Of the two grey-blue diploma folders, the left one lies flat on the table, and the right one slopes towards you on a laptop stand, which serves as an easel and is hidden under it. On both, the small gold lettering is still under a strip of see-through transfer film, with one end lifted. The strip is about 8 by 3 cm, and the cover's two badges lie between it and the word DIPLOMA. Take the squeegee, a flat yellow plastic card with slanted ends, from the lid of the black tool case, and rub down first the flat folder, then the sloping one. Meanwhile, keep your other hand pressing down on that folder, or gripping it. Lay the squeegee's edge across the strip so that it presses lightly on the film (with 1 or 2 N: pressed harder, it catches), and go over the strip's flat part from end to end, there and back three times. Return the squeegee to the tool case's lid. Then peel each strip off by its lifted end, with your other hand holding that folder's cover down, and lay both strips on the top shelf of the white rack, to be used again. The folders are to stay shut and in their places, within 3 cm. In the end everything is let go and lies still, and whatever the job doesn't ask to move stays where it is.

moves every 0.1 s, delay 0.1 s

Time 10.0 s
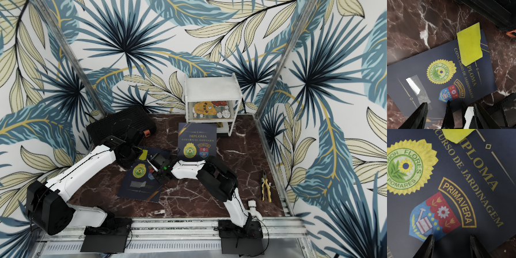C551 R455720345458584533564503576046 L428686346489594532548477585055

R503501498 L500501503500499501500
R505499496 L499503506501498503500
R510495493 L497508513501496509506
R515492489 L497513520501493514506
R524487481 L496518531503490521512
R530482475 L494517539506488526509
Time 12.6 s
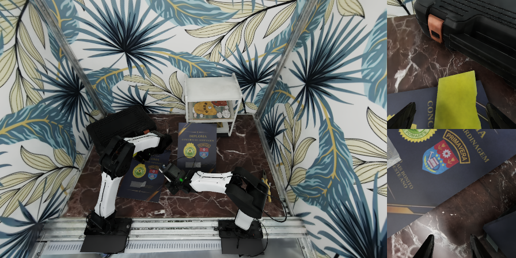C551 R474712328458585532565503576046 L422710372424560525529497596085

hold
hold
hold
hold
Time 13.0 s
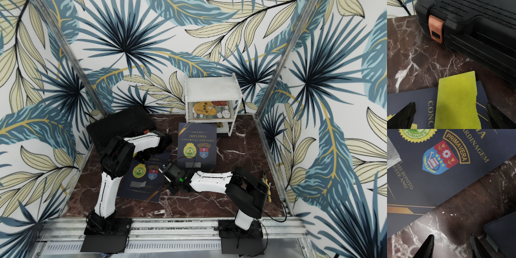C551 R474712328458585532565503576046 L422710372424560525529497596085

L501501500
L501502501
L502505502500501500500
L502507502
L502507502
L502508504500501499500
L503508505
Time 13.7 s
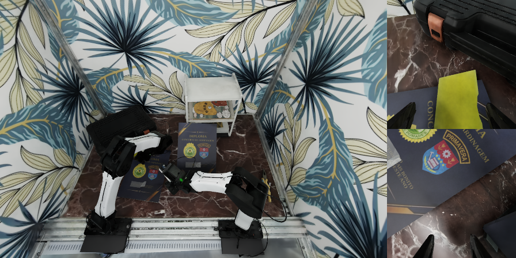C551 R474712328458585532565503576046 L422711372424560524529499596085

L503508505500502499500
L504509505
L504509505
L503509505
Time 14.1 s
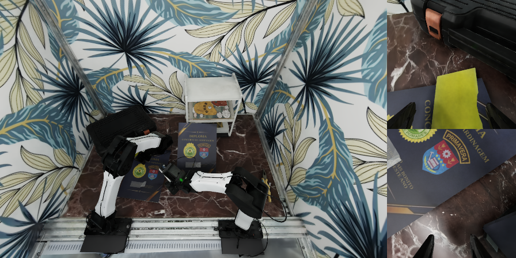C551 R474712328458585533565503576046 L422713373424560524529499596085

L503509504
L503510504
L503507504
L502508503
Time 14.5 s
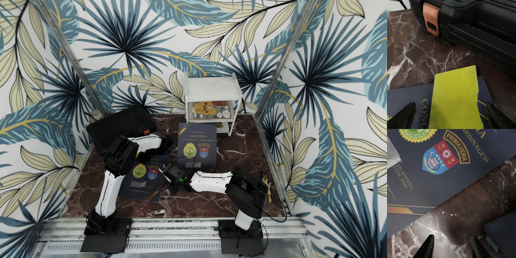C551 R474712328458585533565503576046 L423715373424560524529499596085

L502509503
L502510503
L501512502
L501512501
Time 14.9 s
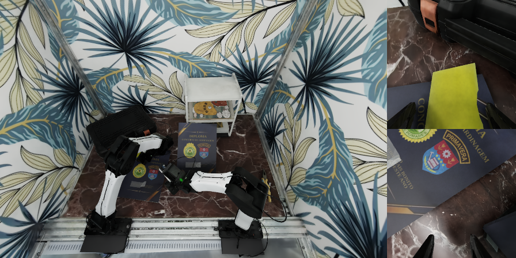C551 R474712328458585533565503576046 L423717374424560525529498596085

L501512501
L500513500
L500513499
L500513498
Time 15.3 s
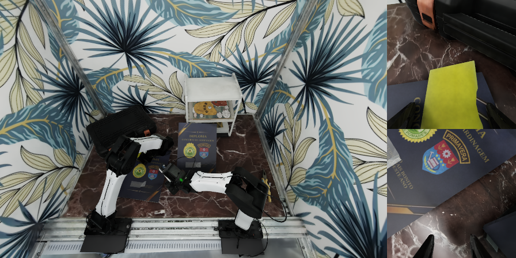C551 R474712328458585533565503576046 L423719374424560525530497595085

L500513498
L501513498
L501513497498501498500
L501513497498501498500
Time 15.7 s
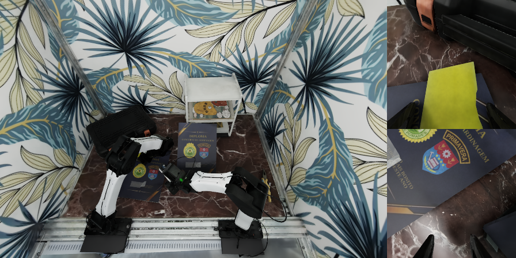C551 R474712328458585532565503576046 L423719375423559526530497595085

L501513497498501497500
L500500500500500500500
L500500500500500500500
hold
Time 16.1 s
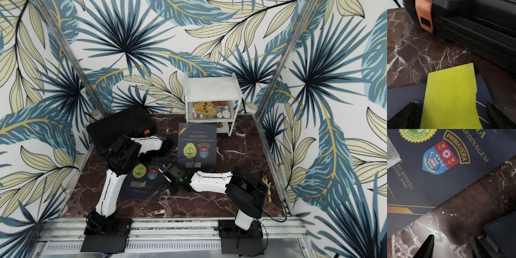C551 R474712328458585532565503576046 L422719375423557527532497595085

hold
L501501500500500499469
L501501500500500499469
L501502499499500499483
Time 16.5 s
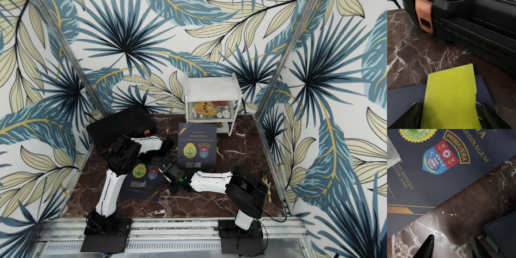C551 R474712328458585532565503576046 L422719375422557528532497595070

L501502499499500499487
L501502499499500499487
L501501499500499499487
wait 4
L500499500
L500497500
L500490500
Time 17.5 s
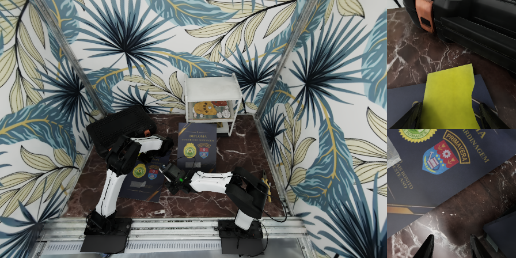C551 R474712328458585532565503576046 L423719375423558527531497595068

L500484500
L499474497500501499490
L499464495500501498490
L500459480500501489490
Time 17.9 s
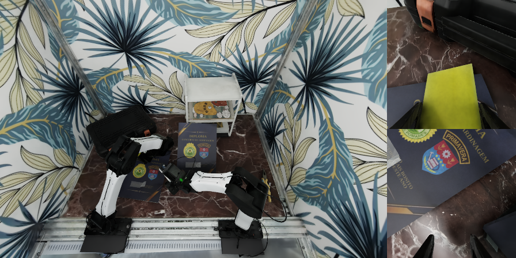C551 R474712328458585532565503576046 L423718374424559525530498595068

L500457467500501481490
L501463453499501474490
L506472450499502468490
R497500503 L509481449499502465490
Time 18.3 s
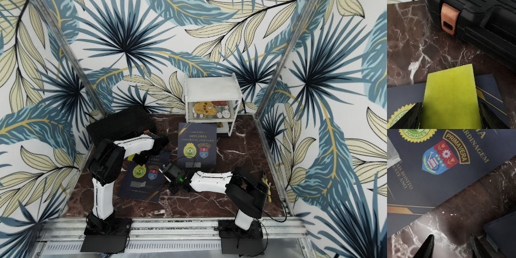C551 R474712328458585532565503576046 L422707363436573523528494596068

R494500507499500499500 L511486448498502464490
R484500518497501496500 L513487449499502463490
R474500529496501494500 L512487449499502463490
R464501542494501492500 L511490450499502464490
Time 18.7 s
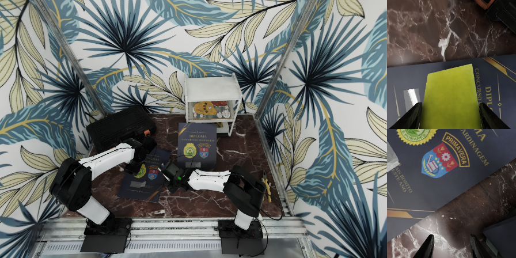C551 R469712332460586531566503575046 L425702342471594520524487596068

R462504546493501489500 L512493452499502466490
R469515539492500488500 L512503461499503473490
R479525528492500488500 L512511469499503479490
R498534508493499489500 L511515479500503486490
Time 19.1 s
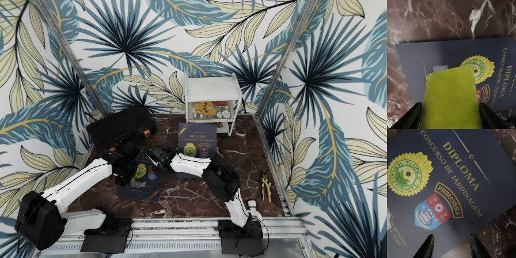C551 R455712349466589529568502574046 L427702327499599516519484597068

R508535497494499492500 L509515488502502489490
R512528492496499495500 L506509497505502492490
R511524492498499497500 L505504502506501495490
R509521494 L503499506507501497490
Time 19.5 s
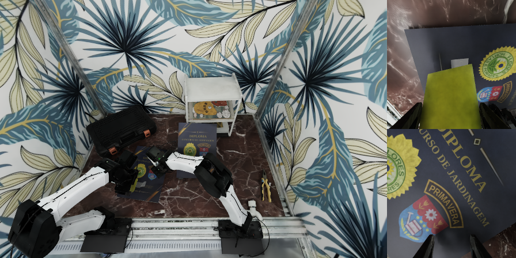C551 R457719347472593525568501574046 L428706322507599512518487597068

R508519495 L502497507507501498490
R513526491 L500497506506501499490
R518533487499499497500 L500498505506501499490
R521537486498499496500 L499498505505501499490
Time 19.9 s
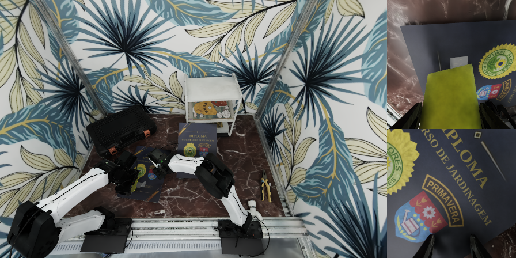C551 R457720347467590528567502574046 L429707322509599513518485597068

R523541484496499494500 L500498505505501499490
R524543483494500491500 L499497505505501500490
R525544482493500489500 L499498504503500500490
R525544482492500488500 L498500503
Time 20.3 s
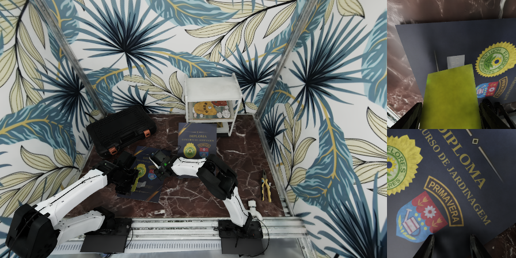C551 R457720347462587532567502574046 L429706323510598517519482596068

R526544482491500488500 L498500502
R527544482491500487500 L498500501
R527545481490500487500
R527545480490499486500
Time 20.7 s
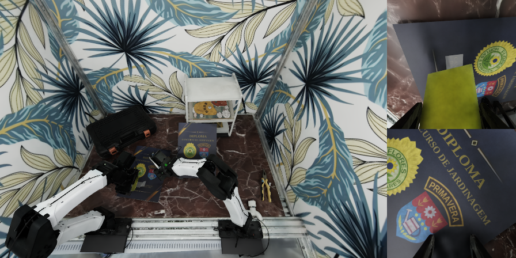C551 R457720348461586533567502574046 L429706323510598518519480596068

R527544480490499486500
R527544480490499486500
R527544480490500486500
R527544480490500486500 L498502502498499501490
R527544480490500486500 L497505504497498502490
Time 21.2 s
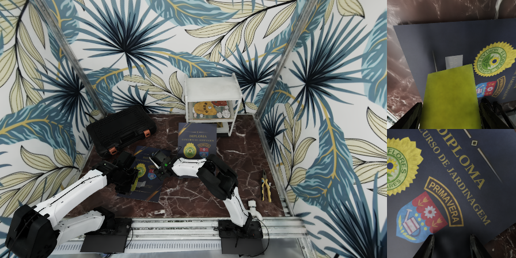C551 R457720348461586533567502574046 L429706323510598518519481596068

R527544481490500486500 L497506505497498502490
R527544481490500486500 L498504507498497501490
R527544480490500486500 L498502509498497501490
R527544480490499486500 L498501509498497501490
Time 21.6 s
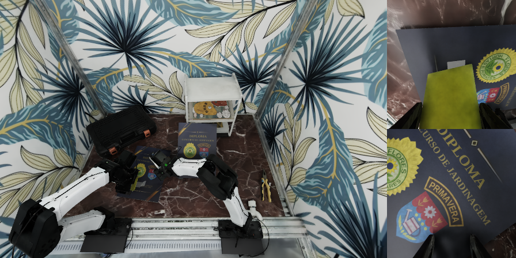C551 R457720348461586533567502574046 L428708324507599514517484597068

R527544480490499486500 L499500506
R527544481490500486500 L499499502
R527544480490500486500 L499498501
R527544480490500486500 L499497500500499500490
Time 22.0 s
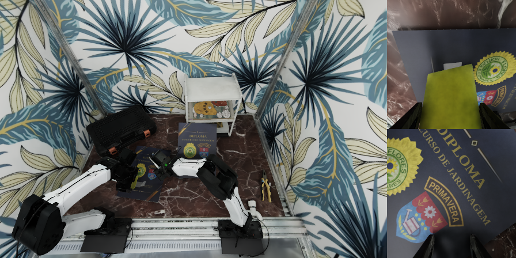C551 R457720348461586533567502574046 L427708326507599513515486598068

R527544480490499486500 L499497500
R527544481490500486500 L499497500
R527544480490500486500 L500497500
R527545480490500486500 L500496500
R527544480490500486500 L500496500
R527544481490500486500 L500497500
R527545481490500486500 L500500500
R527544480490500486500 L500500500
R527544480490499486500
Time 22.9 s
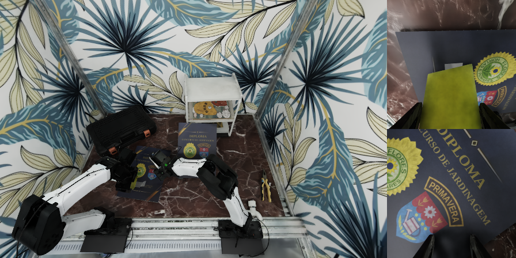C551 R457720348461586533567502574046 L427708325506599513515486598068

R527544480490499486500
R527544480490500486500
R527545480490500486500
R527545480490500486500
R527544481490500486500
R527544480490500486500
R527544481490500486500
R527544480490500486500
R527544480490500486500
R527544480490499486500
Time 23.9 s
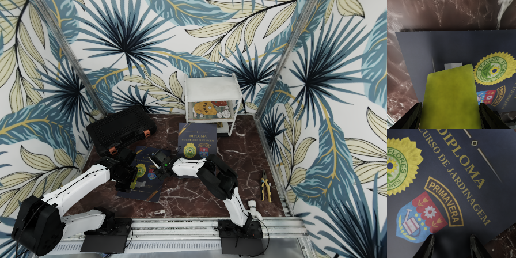C551 R457720348461586533567502574046 L427707325506599513515486598068

R527544481490500486500
R527544481490500486500
R527544480490500486500
R527545480490499486500 L500501499501503500490
R527544480490500486500 L500503498503505500490
R527545480490500486500 L500505498504507500490
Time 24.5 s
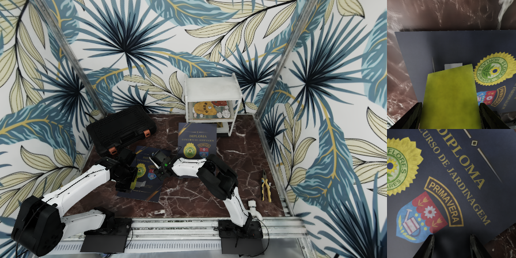C551 R457720348461586533567502574046 L427708325507599514515485598068

R527545480490500486500 L501505499504508500490
R527544481490500486500 L501505500503507500490
R527544481490500486500 L502504500501506500490
R527544480490500486500 L502504500500505500490
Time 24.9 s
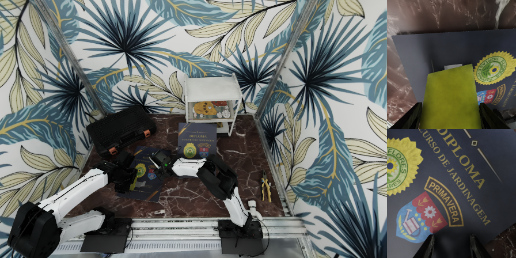C551 R457720348461586533567502574046 L426708325508598518518480596068

R527544480490499486500 L502503499499504500490
R527545480490500486500 L502503499499504500490
R527544480490500486500 L502503498499503500490
R527544480490500486500 L502503498
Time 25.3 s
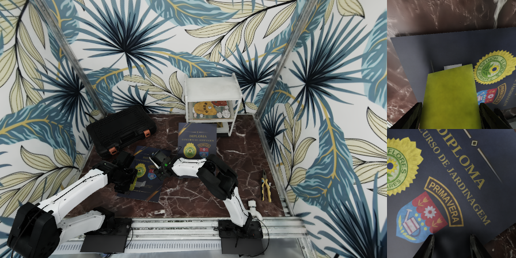C551 R457720348461586533567502574046 L426708325508598518521480596068

R527545481490500486500 L502502498
R527544481490500486500 L501501499
R527544480490500486500 L501500499
R527544480490500486500 L500500500500500500490
R527544480490500486500
R527544481490500486500
R527544481490500486500
R527544480490500486500
R527544480490500486500
R527544480490500486500
R527544481490500486500
R527545481490500486500
R527544481490500486500
R527544480490500486500
R527544480490499486500
R527544480490499486500 L503498501500501500490
R527544480490500486500 L506497502500502500490
R527545480490500486500 L510497501500505500490
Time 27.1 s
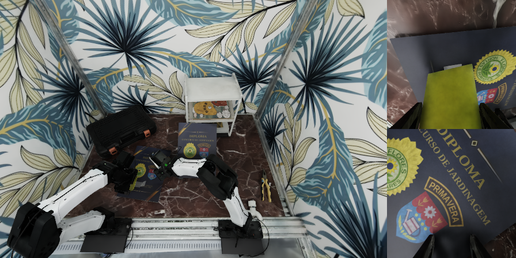C551 R457720348461586533567502574046 L426708325507598518521480596068

R527545480490500486500 L514496500499507500490
R527544480490500486500 L519496499499509499490
R527544480490500486500 L525495498498511498490
R527544481490500486500 L529495497497511496490
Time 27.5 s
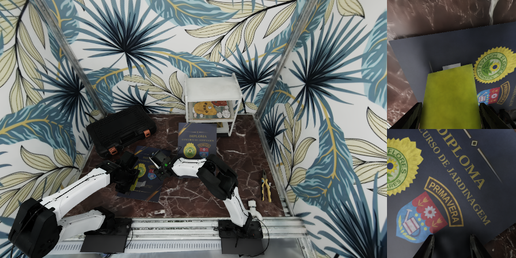C551 R457720348461586533567502574046 L428709325504598518528481594068

R527544481490500486500 L527496496497510496490
R527544481490500486500 L520496497497507497490
R527544480490500486500 L517497497498506497490
R527544480490500486500 L515497497498505498490
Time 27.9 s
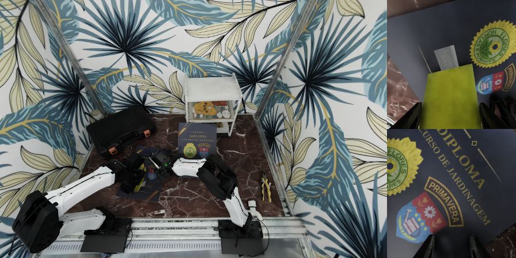C551 R457720348461586533567502574046 L435709324506599516538483591068

R527544480490500486500 L516497497498505498490
R527544481490500486500 L514498498498504498490
R527544480490500486500 L512497498498503498490
R527544480490500486500 L511496498498503497490
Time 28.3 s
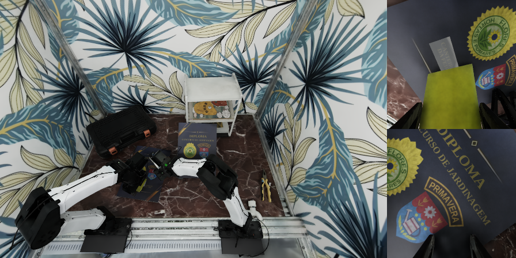C551 R457720348461586533567502574046 L437709324506599515542484589068

R527544480490500486500 L509496497498502497490
R527544481490500486500 L507496497498501497490
R528545481490500486500 L507496497498501497490
R527544481490500486500 L507497497498501497490
R527544480490500486500 L507498497498501497490
R527544480490499486500 L507498497498501497490
R527544480490500486500 L500500500500500500490
R527544480490500486500
R527544480490500486500
R527544480490500486500
R527544481490500486500
R527544481490500486500
R527544481490500486500
R527544480490500486500
R527545480490500486500
R527544480490500486500
R527544480490500486500
R527544480490500486500
R527544481490500486500 L505499500500502500490
R527544481490500486500 L510498500500504500490
R527544481490500486500 L512498500499505500490
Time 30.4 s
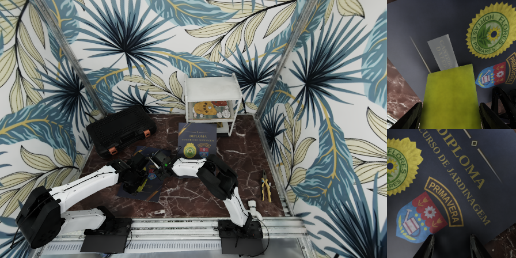C551 R457720348461586533567502574046 L438709323506599515544484588068

R527544480490500486500 L514497500499505500490
R527544480490500486500 L508498498499502498490
R527544480490500486500 L502498497499500497490
R527544480490500486500 L497497498499496495490
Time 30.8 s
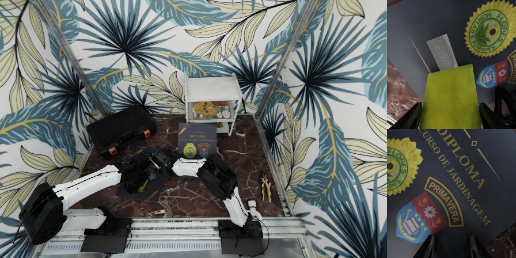C551 R457720348461586533567502574046 L438709323502599515547486587068

R527544480490500486500 L493497499500494495490
R527544481490500486500 L487497500500492495490
R528544481490500486500 L482498501501490497490
R527544481490500486500 L478498502501489499490
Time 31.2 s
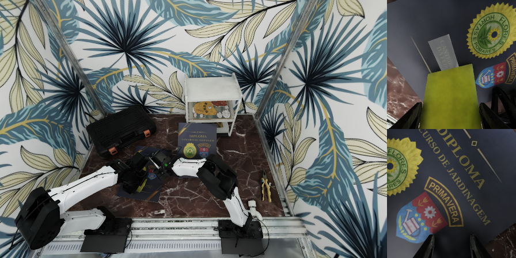C551 R457720348461586533567502574046 L437709323507599515541483590068

R527544480490500486500 L478499502501490501490
R527544480490499486500 L481500501501492501490
R527544480490500486500 L482500501501493502490
R527544480490500486500 L483500500501493502490
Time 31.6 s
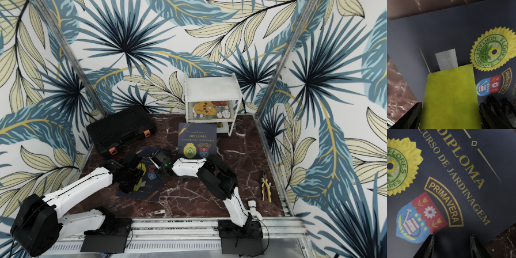C551 R457720348461586533567502574046 L432708325509598518531480593068

R527544480490500486500 L483501500501493503490
R527544480490500486500 L485501499500495503490
R527545480490500486500 L485501499500495503490
R527544480490500486500 L485500499500495503490
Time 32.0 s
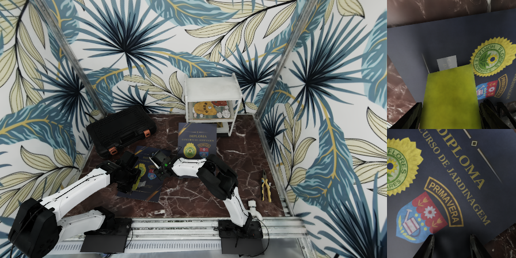C551 R457720348461586533567502574046 L430708326509598519527479594068

R527544481490500486500 L487499499500496504490
R528545481490500486500 L490499499500498504490
R527544481490500486500 L491499498499498504490
R527544480490499486500 L491500498499498504490
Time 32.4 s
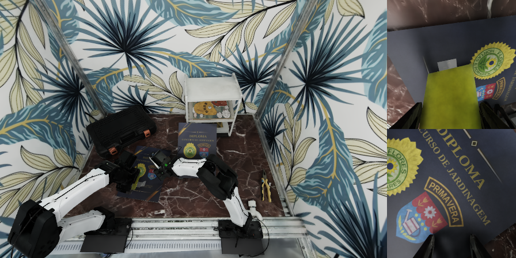C551 R457720348461586533567502574046 L429708326509598520525479595068

R527544480490499486500 L491501498499498504490
R527544480490500486500 L491502498499498504490
R527544480490500486500 L500500500500500500490
R527545480490500486500
R527544480490500486500
R527544480490500486500
R527544480490500486500
R528544481490500486500
R528545481490500486500
R527544480490500486500
R527544480490499486500
R527544480490500486500
R527544480490500486500
R527545480490500486500
R527544480490500486500 L497500499500498500490
R528544481490500486500 L493501498
R528544480490500486500 L490501499500495500490
R527544480490500486500 L487500500501494500490
R527544480490500486500 L486500500500494502490
R527544480490500486500 L487500499500495502490
